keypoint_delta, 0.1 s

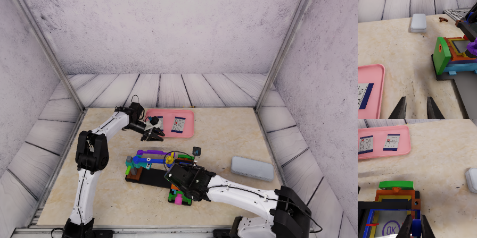R 64 738 377, 13 62 77, 98 2 -18, 10. L -90 763 555, 88 43 -20, -22 0 -98, 24. Camera 892, 0 75 66, 100 0 0

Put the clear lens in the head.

R492500501507500499498500501 L500500500501499504499500496
